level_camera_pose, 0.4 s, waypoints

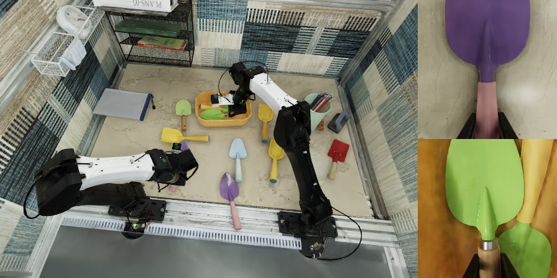R 111 806 616, -27 96 4, -3 -5 100, 22. L -114 829 322, 3 95 30, 99 1 -13, 22. Camera 845, 2 86 51, 100 -2 0
R528702404473596504497495600022 L472707330503595530599501487022

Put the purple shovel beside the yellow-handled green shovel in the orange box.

R527702404473596503497496600036 L472707330503595530599501487000
